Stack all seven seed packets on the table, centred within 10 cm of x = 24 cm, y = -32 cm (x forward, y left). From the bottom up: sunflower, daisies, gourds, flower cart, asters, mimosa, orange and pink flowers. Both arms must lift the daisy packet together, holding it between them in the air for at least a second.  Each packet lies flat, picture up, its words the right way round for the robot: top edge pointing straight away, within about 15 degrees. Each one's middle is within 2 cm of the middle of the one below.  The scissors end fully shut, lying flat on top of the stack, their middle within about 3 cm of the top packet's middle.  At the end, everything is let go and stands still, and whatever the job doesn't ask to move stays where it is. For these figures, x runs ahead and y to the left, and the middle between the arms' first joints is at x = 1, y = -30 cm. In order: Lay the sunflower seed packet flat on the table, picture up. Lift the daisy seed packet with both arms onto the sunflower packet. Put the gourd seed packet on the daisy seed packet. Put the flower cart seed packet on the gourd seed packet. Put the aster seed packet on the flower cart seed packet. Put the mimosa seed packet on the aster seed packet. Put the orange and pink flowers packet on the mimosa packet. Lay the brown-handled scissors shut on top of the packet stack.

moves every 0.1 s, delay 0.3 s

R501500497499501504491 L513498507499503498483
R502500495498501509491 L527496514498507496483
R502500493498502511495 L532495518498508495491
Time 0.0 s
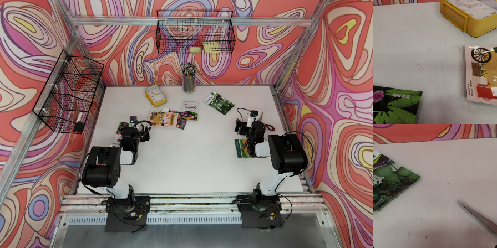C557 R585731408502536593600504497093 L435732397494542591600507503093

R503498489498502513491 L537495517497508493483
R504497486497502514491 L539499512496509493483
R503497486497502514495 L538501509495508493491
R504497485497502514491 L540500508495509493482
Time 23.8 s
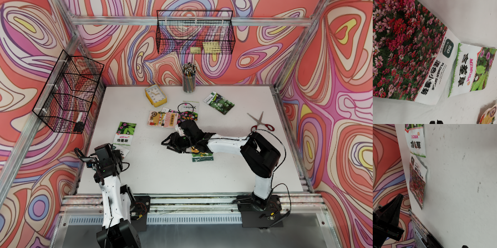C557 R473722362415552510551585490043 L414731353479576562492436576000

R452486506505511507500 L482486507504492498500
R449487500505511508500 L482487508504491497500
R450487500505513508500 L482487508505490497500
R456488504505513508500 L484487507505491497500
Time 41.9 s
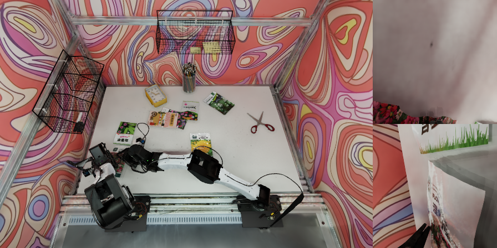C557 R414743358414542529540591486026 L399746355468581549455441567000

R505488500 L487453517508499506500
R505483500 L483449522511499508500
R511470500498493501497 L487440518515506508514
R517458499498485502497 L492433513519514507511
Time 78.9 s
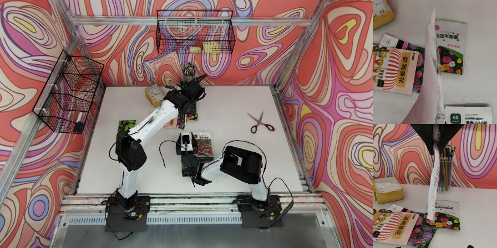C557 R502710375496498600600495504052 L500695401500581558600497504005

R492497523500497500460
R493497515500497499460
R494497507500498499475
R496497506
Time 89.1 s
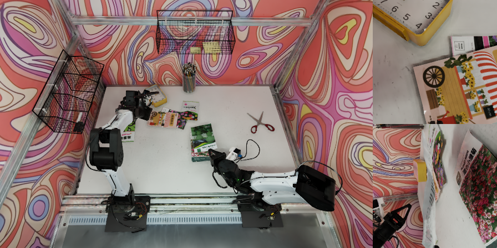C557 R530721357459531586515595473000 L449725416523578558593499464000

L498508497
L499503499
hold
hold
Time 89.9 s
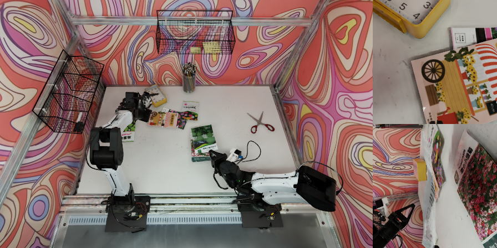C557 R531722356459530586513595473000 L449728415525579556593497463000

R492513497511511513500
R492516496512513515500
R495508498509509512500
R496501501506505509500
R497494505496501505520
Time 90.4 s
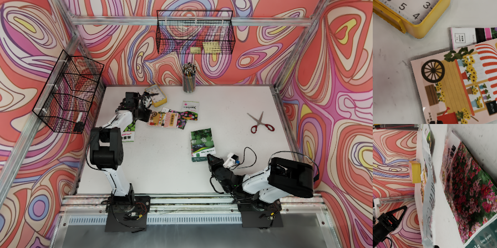C557 R529732354463528589516596476000 L449728415525579556593497463000

R497501506488497498520
R496507506481494493514
R496518505476492487500
R497532500472489481511
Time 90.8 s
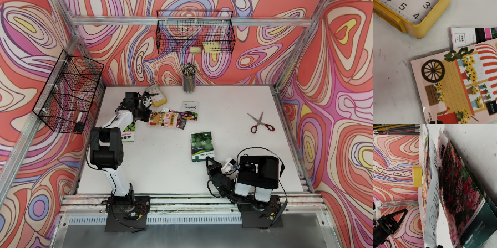C557 R528734353465523591509597479012 L449728415525579556593497463000

R499537497470488479511
R503533487476490483506
R506527478483492487500
R510518472489495491500
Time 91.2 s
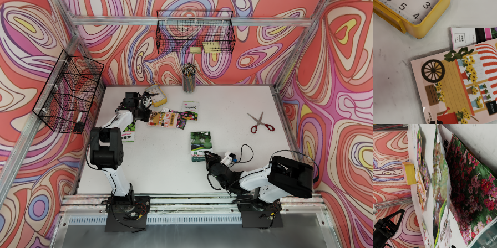C557 R526732357462538584512592464027 L449728415525579556593497463000

R511511471493497494500
R511498479495499495500
R512487489497501495500
R505476503499503496506
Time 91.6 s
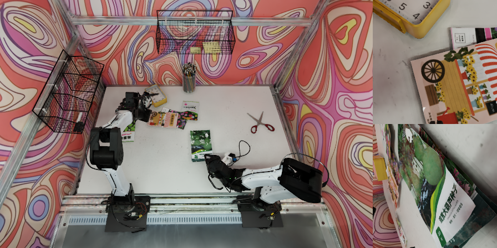C557 R526736352461553575523585453030 L449728415525579556593497463000

R495468512501503497506
R493475512501502497500
R489480517502500496506
R485485522502500495506
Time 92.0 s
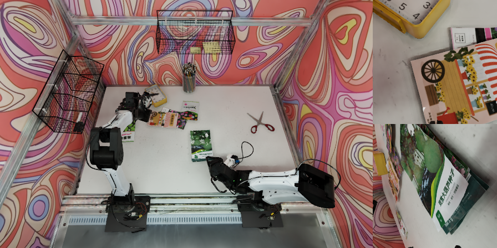C557 R527731349459554574523584452034 L449728415525579556593497463000

R479483525503499496500
R472480527503498499500
R469479530503497501500
R467479533503498502500
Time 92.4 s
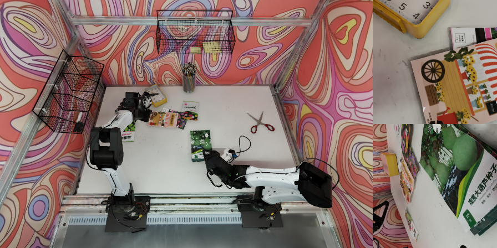C557 R523724354462552576523585453041 L449728415525579556593497463000

R475484524503497501500
R474485524503497502500
R473487527503498501500
R467486535503499501500
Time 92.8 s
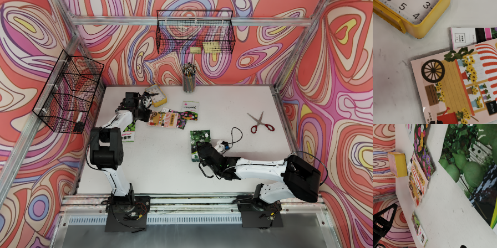C557 R515720363462551578523586455041 L449728415525579556593497463000

R474487527503499501500
R475488527503498502500
R474490528503498502500
R468491534503499502500
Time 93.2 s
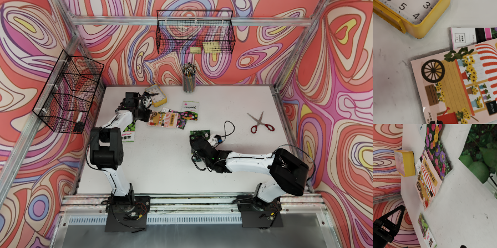C557 R507718371462549579522587457041 L449728415525579556593497463000

R467492535504499503500
R471494531504499503500
R476496528504499502500
R482496522503499502500
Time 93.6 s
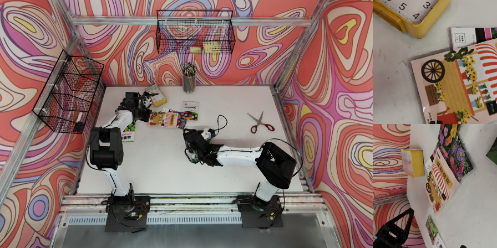C557 R499716379462546580521589459041 L449728415525579556593497463000

R485499517503498501500
R489502514502498501500
R490506513
R491506512
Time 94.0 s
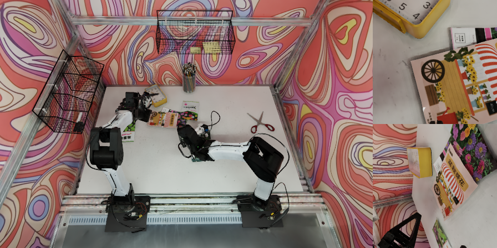C557 R493717386461543582519590461041 L449728415525579556593497463000

R491504511502499501500
R491501511
R491501511
R492501511
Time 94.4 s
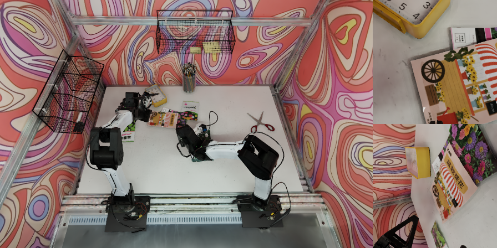C557 R491720388461543582519590462041 L449728415525579556593497463000

R494500510
R495499509
R496497509
R496497508
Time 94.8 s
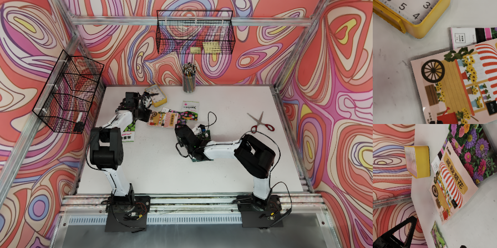C557 R490722389461542582518591463041 L449728415525579556593497463000

R496498508
R496498508
R497498506
R498499503
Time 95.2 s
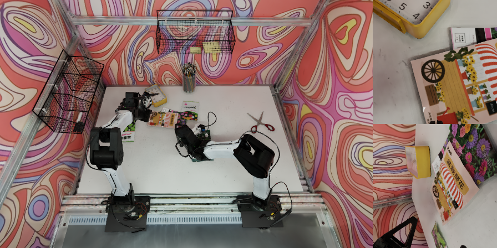C557 R490722389461541582518591463041 L449728415525579556593497463000

hold
hold
hold
hold
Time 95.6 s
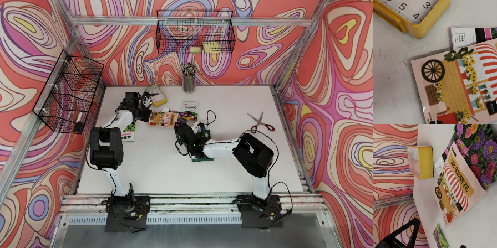C557 R489721391460541582518591464041 L449728415525579556593497463000

hold
R497512506 L500514506500499501500
R495524512 L500526511500498502500
R495523510 L501526511
R496522510 L501533511
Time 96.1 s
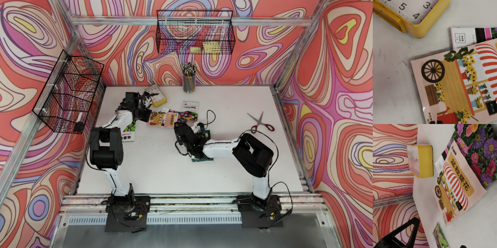C557 R489721391460541582518591464041 L449728415525579556593498463000

R494513509 L501530511
R492511511502500502500 L501528513501499501500
R495509508 L502523510
R496509506 L502520506
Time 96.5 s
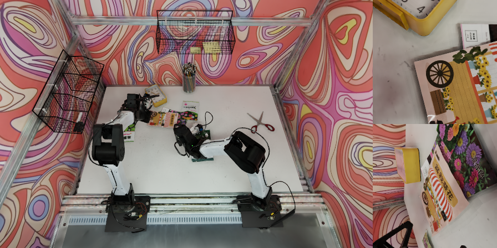C557 R488730395461543582520590462041 L448735418522580556593499464000

R497508505 L502517504
R497508505 L502518502
R498509504 L502519501
R498507503 L502518500
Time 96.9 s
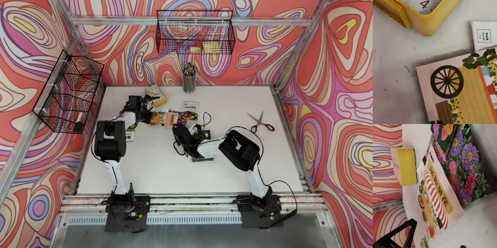C557 R486734397461542582520591463041 L447740421521580557594500465000

R498506503 L503517501
R498506503 L503517501
R499506503 L502517500
R499504502 L502515499
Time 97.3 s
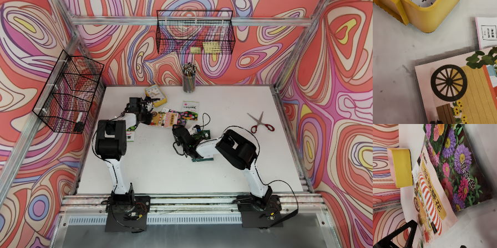C557 R486738398461542582519591463041 L447743421521579557594500465000

R500502501 L503512499
L503510500
L502510500
L502510499
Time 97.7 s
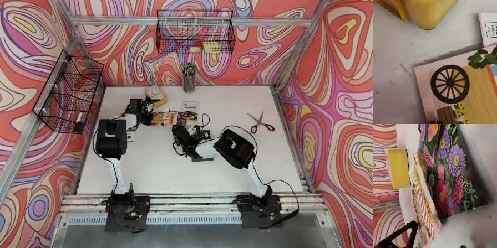C557 R485739399461542582519591463041 L447745421521579557594500465000

L502510499
L502509498
L503506498
L502505497
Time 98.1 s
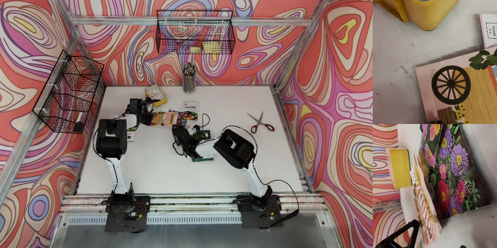C557 R485739399461541582519591464041 L447746421521579557594500465000

L502505497
L501505496
L501505496
L501505496
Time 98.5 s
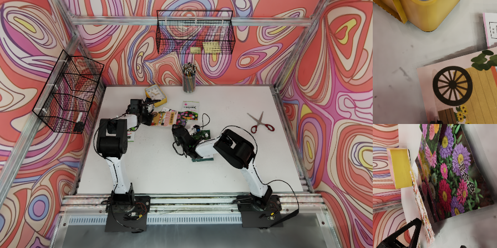C557 R485739399460541582518591464041 L448746422521579558594501465000

L501505496
L501505496
L501505496
L501505497
R498501505 L501504497
R495501511 L501504497
R490500520 L501504497
R486497526 L500504497
R486496527 L501500497
R487498524 L500496497
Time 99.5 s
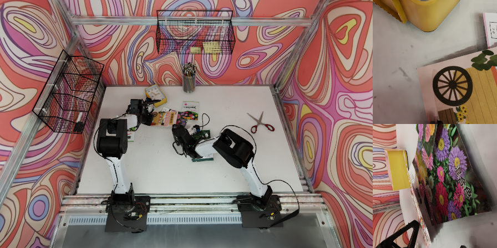C557 R485740401461541582519591463041 L448746422521578558594501465000

R492498514500499499495 L499489497
R495496505501499500495 L497481498
R498493498502499500461 L493473499
R498490497504499501464 L489464500
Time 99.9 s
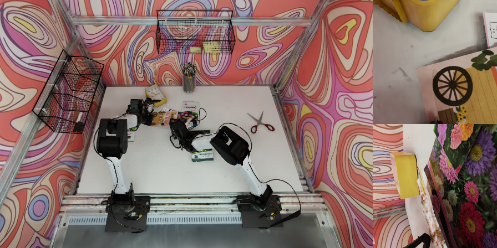C557 R481739410461539583517592465040 L448746422521579558594501465000

R499488495504500502486 L484457502
R501492493503500501500 L483462499
R501488494 L480456503
R502483497 L479450507506500500500
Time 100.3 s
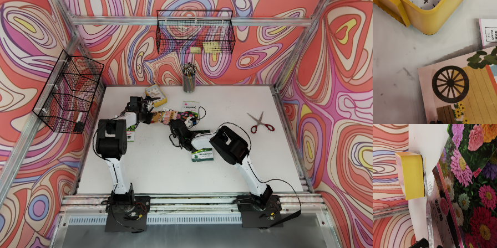C557 R480737411460536584516593468005 L447743421521581555594500465000

R501474497 L484450511509500500500
R501467497 L489450516512500500500
R501467497 L492450519514501500500
R502467493 L492451521515500500500
